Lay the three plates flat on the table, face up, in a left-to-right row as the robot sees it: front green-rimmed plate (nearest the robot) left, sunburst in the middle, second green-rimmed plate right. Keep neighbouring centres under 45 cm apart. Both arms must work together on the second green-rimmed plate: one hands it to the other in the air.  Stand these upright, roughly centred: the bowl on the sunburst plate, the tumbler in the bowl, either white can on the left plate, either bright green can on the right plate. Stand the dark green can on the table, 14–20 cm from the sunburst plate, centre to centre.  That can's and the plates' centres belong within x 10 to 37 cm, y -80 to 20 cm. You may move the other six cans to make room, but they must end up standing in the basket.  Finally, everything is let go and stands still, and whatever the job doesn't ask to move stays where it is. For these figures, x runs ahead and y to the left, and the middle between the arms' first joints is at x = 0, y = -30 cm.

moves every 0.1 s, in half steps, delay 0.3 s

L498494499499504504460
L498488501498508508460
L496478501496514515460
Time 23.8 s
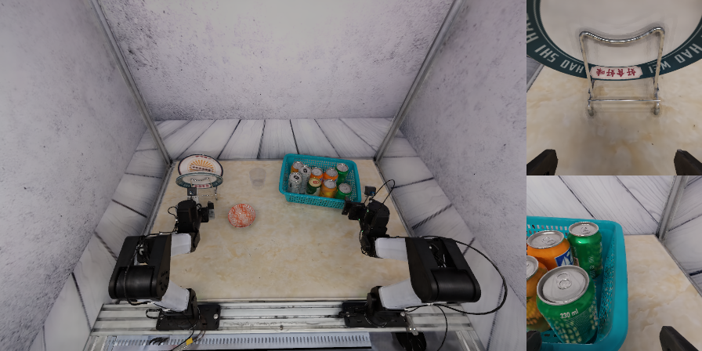C549 R598687387512529595599500488088 L430695387486544589599507512089

L493462504497520520469
L492442508497526526478
L491432510496532532493
L494432507493538535500
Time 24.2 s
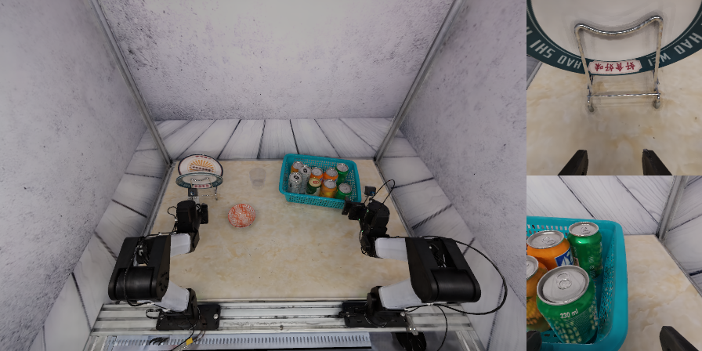C549 R598687387512529595599500488088 L429695385488547587599512507025

L495438503490540539500
L496444499487542540500
L499446498485544540500
L499446496485544540500
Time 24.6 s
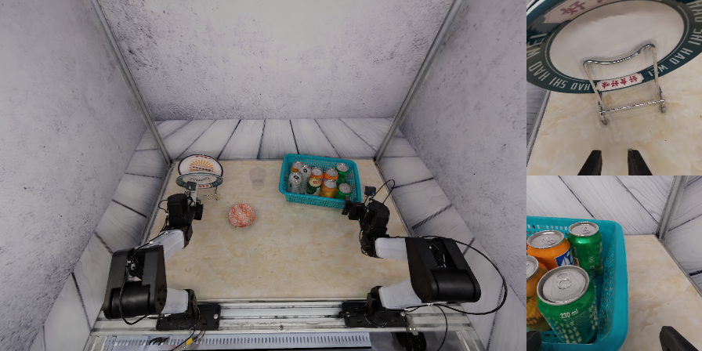C549 R598687387512529595599500488088 L427686387492546588597525495019

L501444496487546540500
L501446496487546540500
L501446496487546540500
L501446498488546538500
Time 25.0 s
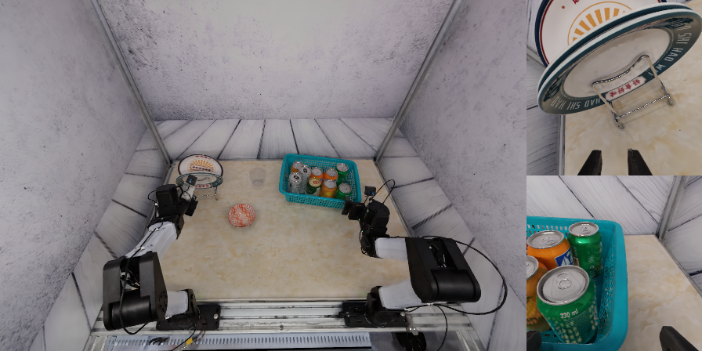C549 R598687387512529595599500488088 L424677388500552586586543474019

L502450499486546538500
L502460501484546537500
L502466501482546537500
L502468501482546535500
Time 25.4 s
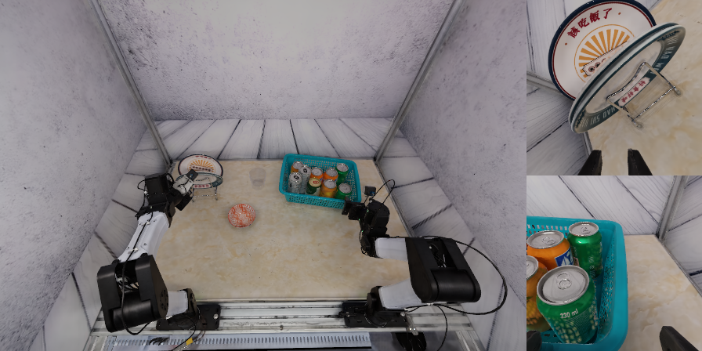C549 R598687387512529595599500488088 L423667390506555583569558457019

L500466500484546535500
L502470501485544533500
L502472499485542531500
L506488500485538525500
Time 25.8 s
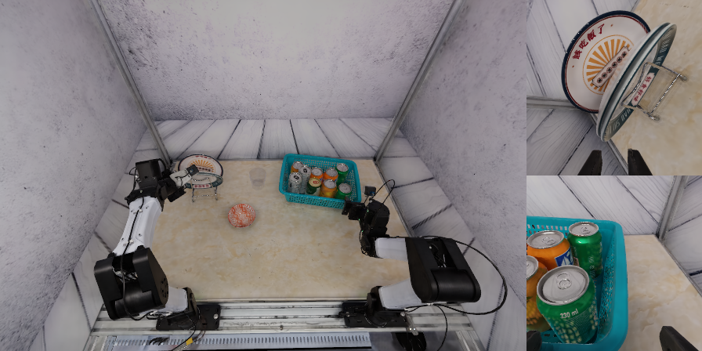C549 R598687387512529595599500488088 L421659392511562578547566441019

L506500502486534521500
L507508498488524513500
L509512496492516506500
L511510499495512503500
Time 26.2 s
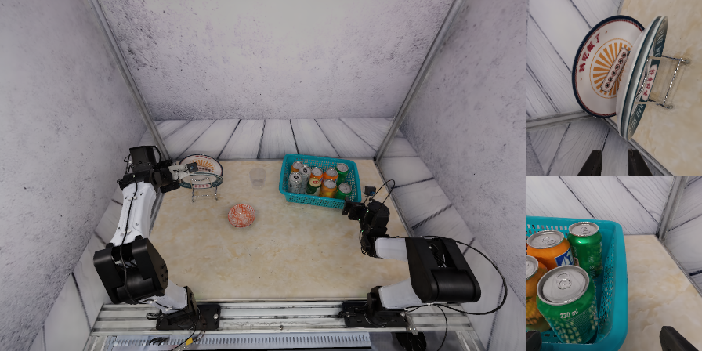C549 R598687387512529595599500488088 L421655395514567573526568432019

L512510503498508499500
L511512507498508499500
L509510505
L507508504
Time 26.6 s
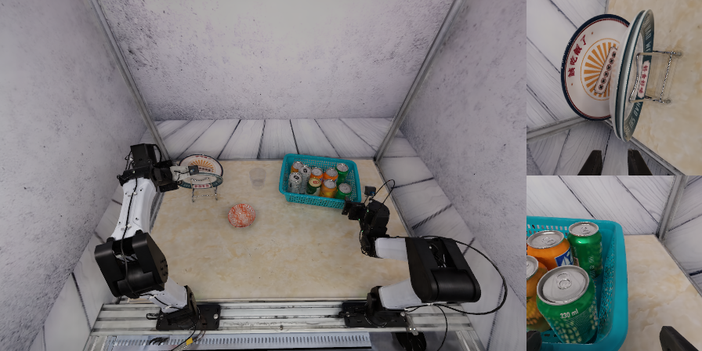C549 R598687387512529595599500488088 L421657394515570570519567428019

L508506502
L508504502
L508506502
L508506502
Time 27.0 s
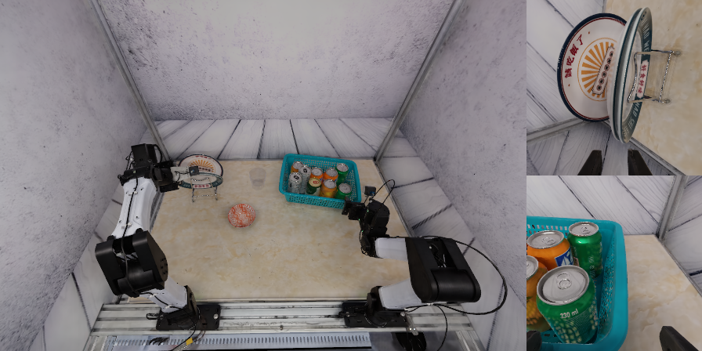C549 R598687387512529595599500488088 L421658395515571569518567428019

L508504502
L508504500
L506500500
L504500499
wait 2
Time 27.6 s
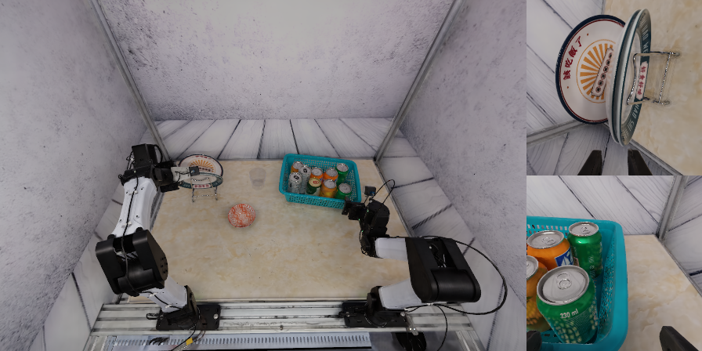C549 R598687387512529595599500488088 L421659395516571569518567428019

hold
hold
L503508505
L505516512
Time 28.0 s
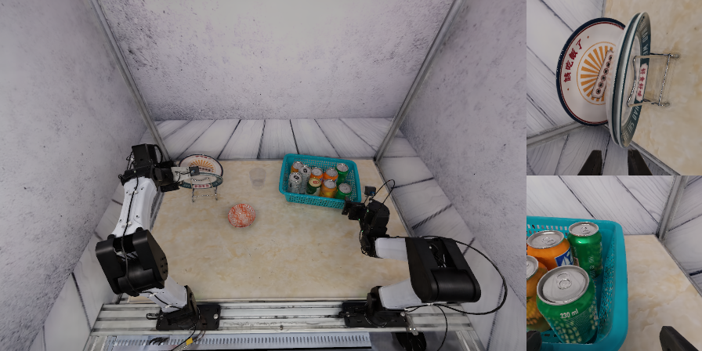C549 R598687387512529595599500488088 L422659395517570569518567428019

L507526519
L508532525
L504530524498498499500
L501522521
L494510515
L492502508502494501500
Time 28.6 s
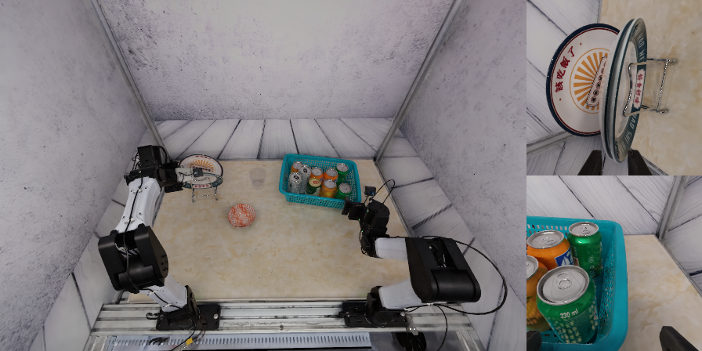C549 R598687387512529595599500488088 L425664398519571567516565426019

L491498504501494502500
L491500504499494502500
L491500502499494502500
L491500502499494502500
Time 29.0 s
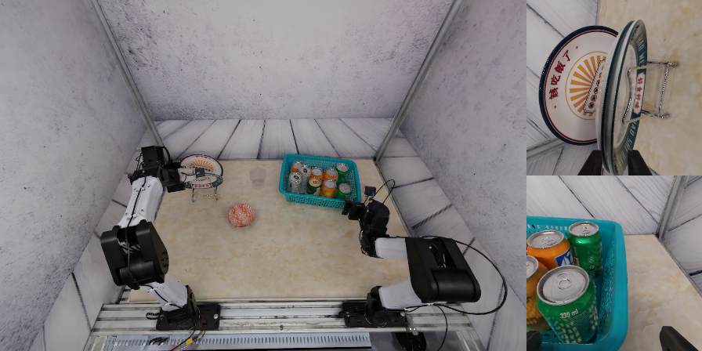C549 R598687387512529595599500488088 L425665399520571568516566426019

L494508507500494500500
L497514510
L498518514506494500500
L500518516512494501500
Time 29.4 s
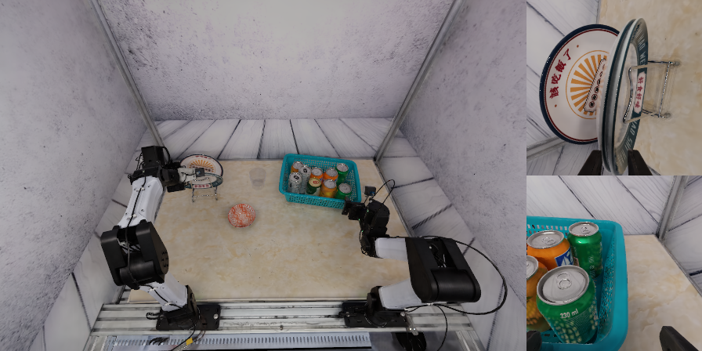C549 R598687387512529595599500488088 L424665399519571568516566427019

L499514518520492501500
L500506516527492501500
L499502510522492502500
L502502509522492502500
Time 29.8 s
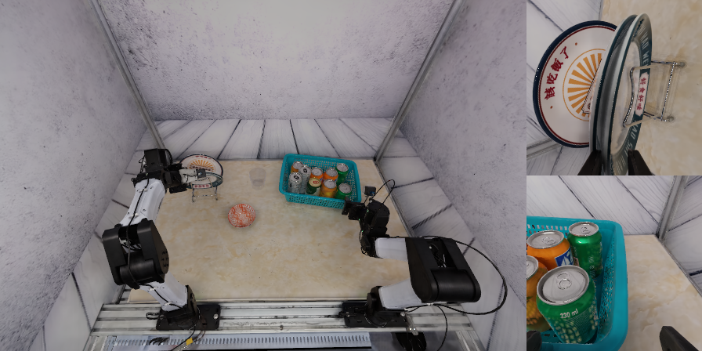C549 R598687387512529595599500488088 L424668402517567572518570430019

L501504511523492500500
L500502506523492500500
L501500504519494499500
L501500502512496501500
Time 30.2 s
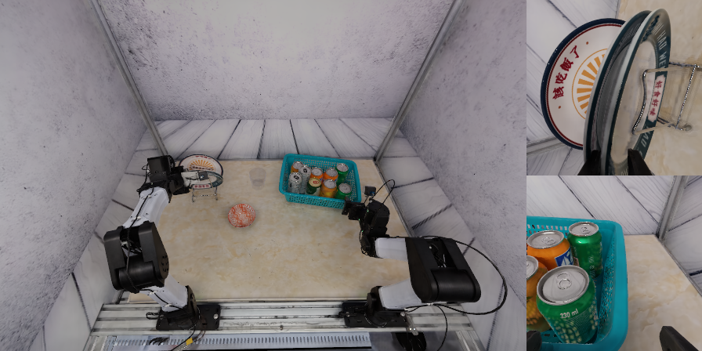C549 R598687387512529595599500488088 L425669404514558580520578441019

L500498500506496502500
L501498496
L501498496
L501498496
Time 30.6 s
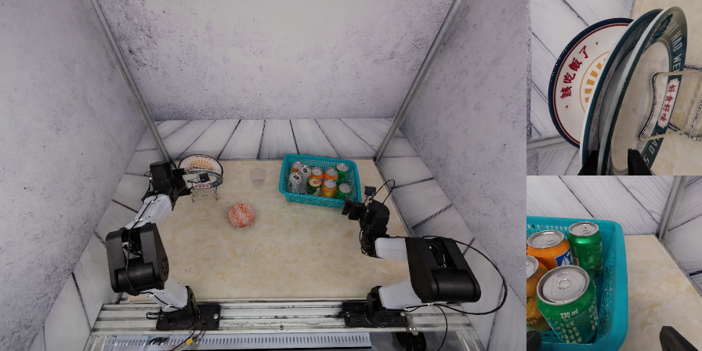C549 R598687387512529595599500488088 L425670405513551585521582447019

L500498494
L500498494
L502498494
L501498496
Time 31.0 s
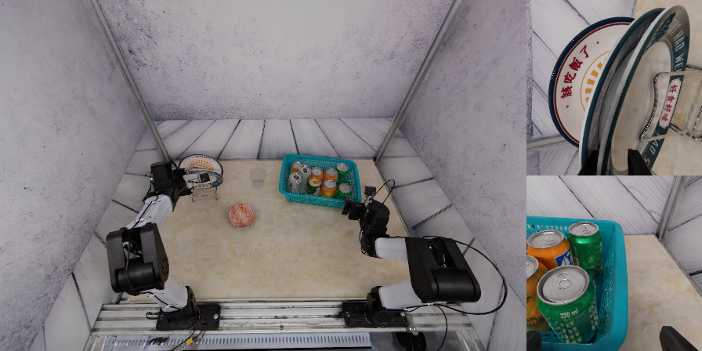C549 R598687387512529595599500488088 L425670405512551586521583448019

hold
hold
hold
hold
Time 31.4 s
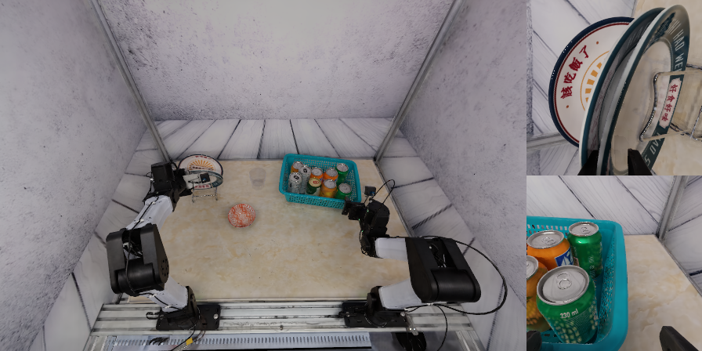C549 R598687387512529595599500488088 L425670405511551586521583448019

hold
hold
hold
L500494500501502498481
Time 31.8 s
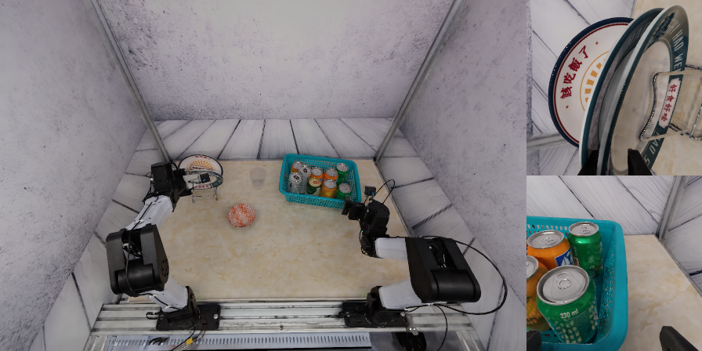C549 R598687387512529595599500488088 L425670405511551585521583448019

L498490499501502498481
L499496498496502499494
L498494501498502499495
L499494502498502499495
L499494502
